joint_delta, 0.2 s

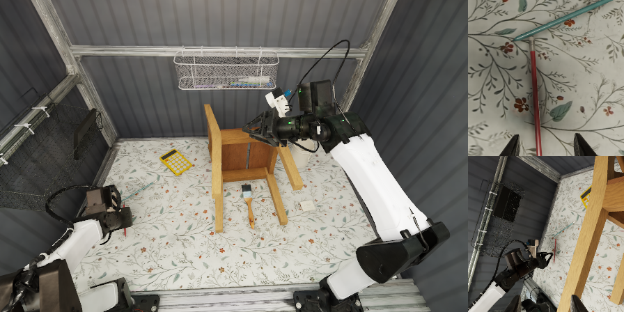R joints 20 89 107 -51 -39 36, 341 -68 412, 39 82 -42, 31 -54 -78, 39. L joints 15 68 30 -20 -1 0, 271 379 60, 51 15 -84, 27 -96 -1, 43. Camera -121 -5 805, 68 -3 -73, -2 -100 2

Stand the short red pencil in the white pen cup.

R489534563457447492501 L507526490534497485499
